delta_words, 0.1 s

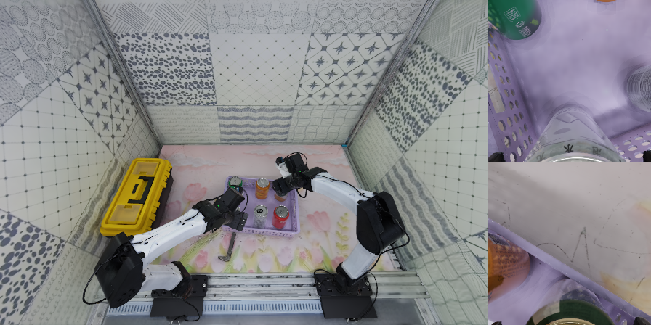R 177 781 502, -22 87 45, 89 0 45, 82. L -44 774 348, 21 88 43, 89 1 -45, 87. Camera 888, 0 78 63, 100 0 0

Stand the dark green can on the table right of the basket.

R right 3 down 8 near 5 tipnear 1 close 1 L right 2 away 1 cw 1 open 1
